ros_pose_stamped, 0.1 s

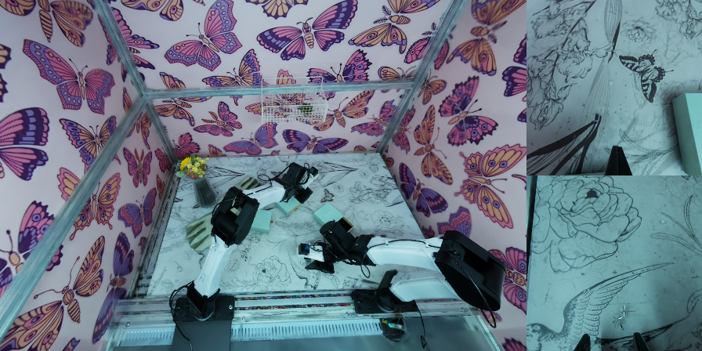R 133 -67 36, 4 63 -78, 100 -9 -1, 35. L 428 -103 81, 40 -56 -72, -82 -58 -1, 0. Camera -148 90 872, 65 0 -76, -3 -100 -2
right_pose: {position: {x: 0.1327, y: -0.0670, z: 0.0363}, orientation: {x: -0.697, y: -0.635, z: -0.241, w: 0.230}}
right_gripper: {position: 0.0348}
left_pose: {position: {x: 0.4281, y: -0.1028, z: 0.0814}, orientation: {x: 0.823, y: -0.429, z: 0.332, w: 0.168}}
left_gripper: {position: 0.0000}

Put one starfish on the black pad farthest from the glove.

right_pose: {position: {x: 0.1406, y: -0.0514, z: 0.0291}, orientation: {x: -0.719, y: -0.601, z: -0.269, w: 0.219}}
right_gripper: {position: 0.0347}
